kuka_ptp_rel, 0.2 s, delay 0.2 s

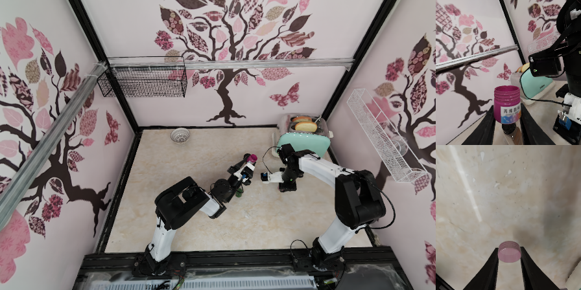R joints 14 98 64 -53 -2 -68, 294 -227 60, 3 4 -100, 99 -15 2, 34. L joints -49 116 44 86 -11 24, 340 -63 214, 74 -63 24, -52 -77 -37, 32. Camera -125 74 890, 64 -1 -77, -2 -100 -1

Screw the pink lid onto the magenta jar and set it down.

R: PTP_REL {A1 -0.05, A2 -1.64, A3 2.54, A4 -2.70, A5 -1.53, A6 -2.69}
R: GRIP(20.0)
L: GRIP(20.4)
